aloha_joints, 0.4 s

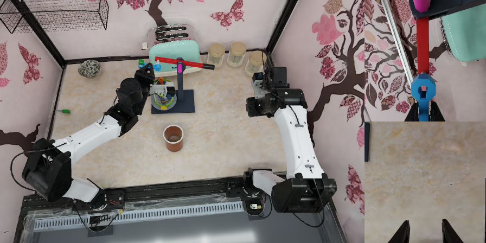R joints -4 66 66 -66 -2 -7, 256 -326 214, 42 0 -91, 2 -100 1, 40. L joints -37 87 57 27 -22 103, 412 56 302, 96 -28 -6, 2 27 -96, 13. Camera -133 -28 915, 45 -3 -89, -8 -100 -1
[-0.641, 1.526, 0.988, 0.467, -0.383, 1.802, 0.14, -0.071, 1.153, 1.158, -1.152, -0.041, -0.117, 0.41]

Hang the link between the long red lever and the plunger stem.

[-0.624, 1.551, 1.014, 0.466, -0.358, 1.806, 0.00, -0.071, 1.153, 1.158, -1.152, -0.041, -0.117, 0.42]
